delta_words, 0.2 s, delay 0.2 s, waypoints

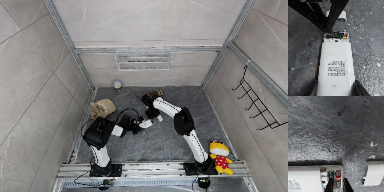R 61 865 469, 3 100 0, 91 -3 41, 16. L -25 891 409, 74 58 34, 42 0 -91, 53. Camera 907, -1 78 63, 100 1 0

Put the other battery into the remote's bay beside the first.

R left 1 up 3 away 1 tipaway 0 close 1 L right 0 tipaway 0 close 13
